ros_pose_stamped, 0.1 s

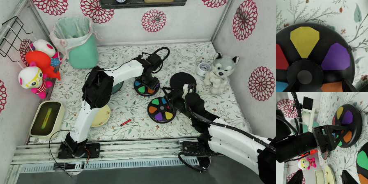R 238 -128 145, 77 57 -27, -17 -22 -96, 55. L 363 -56 50, 26 -15 -95, -58 -81 -2, 63. Camera -198 -1 832, 55 1 -84, -1 -100 -2
right_pose: {position: {x: 0.2384, y: -0.1281, z: 0.1454}, orientation: {x: -0.725, y: 0.329, z: -0.293, w: 0.529}}
right_gripper: {position: 0.0548}
left_pose: {position: {x: 0.3630, y: -0.0559, z: 0.0499}, orientation: {x: 0.941, y: -0.304, z: 0.147, w: 0.034}}
left_gripper: {position: 0.0630}

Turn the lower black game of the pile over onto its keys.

right_pose: {position: {x: 0.2384, y: -0.1282, z: 0.1455}, orientation: {x: -0.725, y: 0.329, z: -0.294, w: 0.529}}
right_gripper: {position: 0.0549}
left_pose: {position: {x: 0.3604, y: -0.0512, z: 0.0677}, orientation: {x: 0.942, y: -0.305, z: 0.137, w: 0.030}}
left_gripper: {position: 0.0636}
